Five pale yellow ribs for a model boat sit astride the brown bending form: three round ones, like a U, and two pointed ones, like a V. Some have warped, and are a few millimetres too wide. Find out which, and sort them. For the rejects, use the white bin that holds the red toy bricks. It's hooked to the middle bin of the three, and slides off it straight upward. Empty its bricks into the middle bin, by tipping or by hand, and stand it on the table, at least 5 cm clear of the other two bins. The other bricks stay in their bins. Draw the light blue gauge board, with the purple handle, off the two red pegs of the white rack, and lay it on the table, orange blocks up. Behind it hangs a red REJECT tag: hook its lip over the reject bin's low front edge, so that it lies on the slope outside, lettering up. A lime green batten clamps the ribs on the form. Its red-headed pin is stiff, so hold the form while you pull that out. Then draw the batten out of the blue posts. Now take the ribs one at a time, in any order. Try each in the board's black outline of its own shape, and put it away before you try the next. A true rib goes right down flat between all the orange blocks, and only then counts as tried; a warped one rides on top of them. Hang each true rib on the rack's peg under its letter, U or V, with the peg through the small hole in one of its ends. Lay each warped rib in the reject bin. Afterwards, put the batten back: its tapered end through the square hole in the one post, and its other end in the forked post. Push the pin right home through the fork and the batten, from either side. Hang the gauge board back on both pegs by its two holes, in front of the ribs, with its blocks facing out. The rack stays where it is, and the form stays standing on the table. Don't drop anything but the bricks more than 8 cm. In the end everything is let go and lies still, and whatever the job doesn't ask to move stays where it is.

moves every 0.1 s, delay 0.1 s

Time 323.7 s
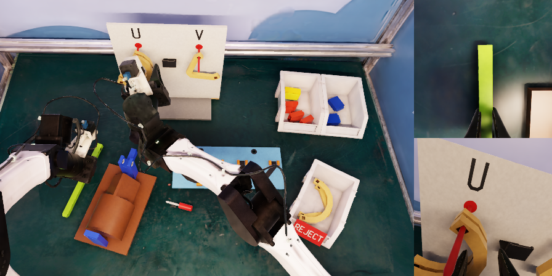C561 R470664391500500600597474500033 L428710342510594534596500472013

R500500459
R502484450
R516463453506500506500
R530452461508502509500
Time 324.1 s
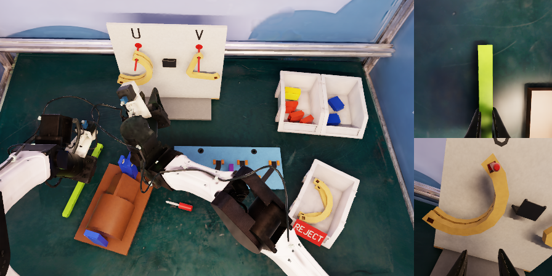C561 R469676380498507600594466505033 L428710342510594534596500472013

R537454468508503509500
R540463471506502508500
R538473468505500506500
R538478466503499505500
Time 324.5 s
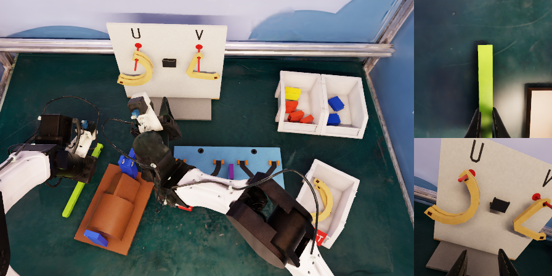C561 R478670369497505600595469504033 L428710342510594534596500472013

R527477474504499506500
R517479470503494507500
R510483464501490507500
R509491456499487505500
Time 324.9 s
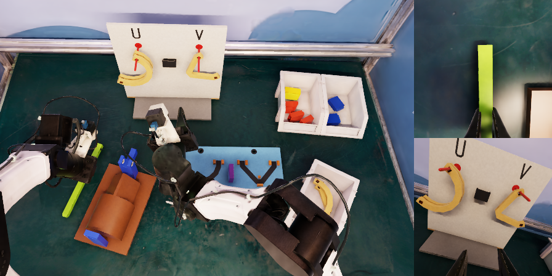C561 R487670361496506600595469506033 L428710342510594534596500472013

R500491452498484506500 L500490500
R494492452497481506500 L500480499
R492494457497482506500 L500475500
R492496459496482505500 L500463503
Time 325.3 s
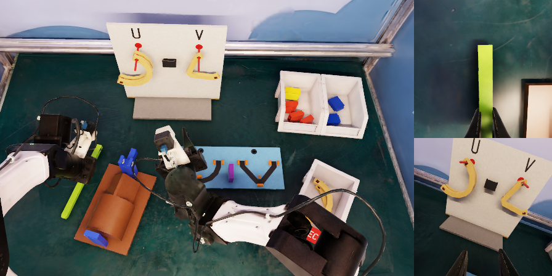C561 R488672348481511598593471522033 L428708341510594533596500472013

R493500458495483504500 L500457503
R494503457494483503500 L500455501
R494504455494482502500 L506456496500500503490
R494506454493481501500 L511459490499500506490
